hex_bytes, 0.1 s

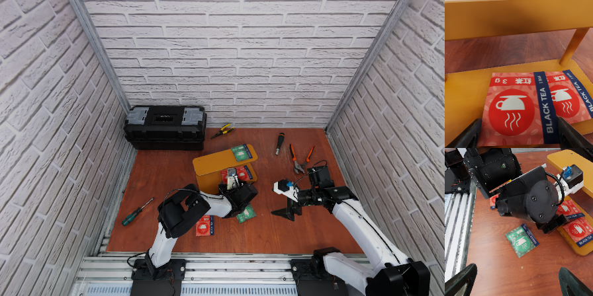R 203 746 322, -80 58 15, 19 1 98, 89. L 41 881 475, -12 47 87, 99 -2 14, 77. Camera 931, 0 79 61, 100 0 0

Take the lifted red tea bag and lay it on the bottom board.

8008008008008008000008008008008008008002F2
